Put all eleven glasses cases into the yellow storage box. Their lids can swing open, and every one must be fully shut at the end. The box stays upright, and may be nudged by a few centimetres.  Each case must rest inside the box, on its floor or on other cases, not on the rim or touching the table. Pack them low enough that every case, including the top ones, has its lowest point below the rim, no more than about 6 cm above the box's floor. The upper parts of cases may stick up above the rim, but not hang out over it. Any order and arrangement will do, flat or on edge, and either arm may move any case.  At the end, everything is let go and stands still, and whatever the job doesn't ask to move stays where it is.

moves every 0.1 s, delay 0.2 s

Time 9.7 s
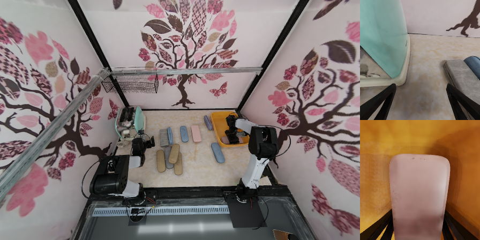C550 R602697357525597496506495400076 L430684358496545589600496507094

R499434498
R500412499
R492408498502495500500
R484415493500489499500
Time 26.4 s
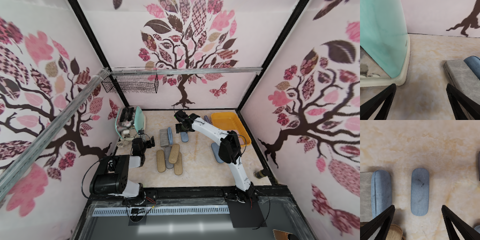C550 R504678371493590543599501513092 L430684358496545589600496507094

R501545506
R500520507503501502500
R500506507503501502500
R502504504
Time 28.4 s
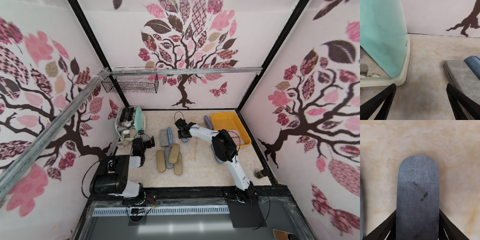C550 R504696372494591542599501512061 L430684358496545589600496507094

R519429505
R543413513502500499490
R562405521504500500490
R580427521503500499490
R586453519501499498490
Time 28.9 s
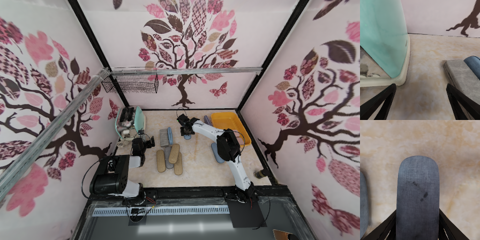C550 R515680375497591542599498511061 L430684358496545589600496507094

R585479515500497497490
R581494512498495496490
R577495516500494497490
R574487522503494498490
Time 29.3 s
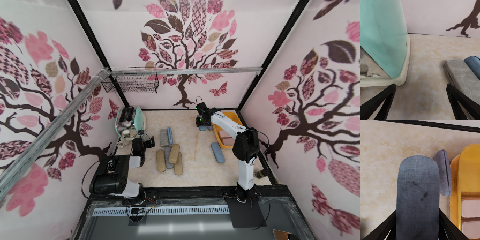C550 R544671381502591542600495506061 L430684358496545589600496507094

R574480526506494499490
R575478527507494499490
R575479526506494499490
R575479527506494499490
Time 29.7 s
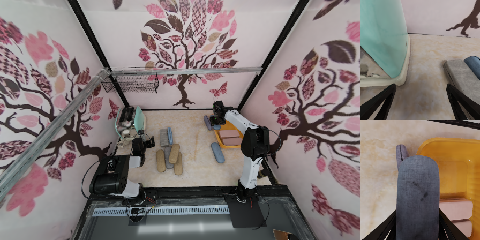C550 R576673387508592538599490504061 L430684358496545589600496507094

R573480531506493498490
R572488531504493498490
R556497523501493498490
R541500516500493499490
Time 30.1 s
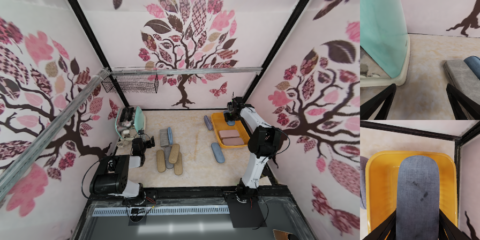C550 R602668394511590543599487503061 L430684358496545589600496507094

R516499509499493501490
R500495508501494502490
R491494507501494502490
R490494506502496503490
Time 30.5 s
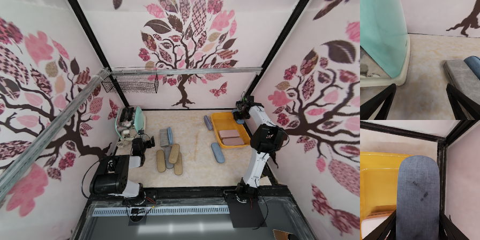C550 R619670397513590542599484504061 L430684358496545589600496507094

R491494506502497503490
R491494507502497503490
R493495507502497502490
R494497505
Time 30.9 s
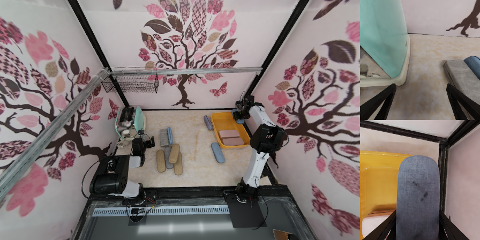C550 R618669397511590542599485506061 L430684358496545589600496507094

R495501502
R497502500
hold
hold
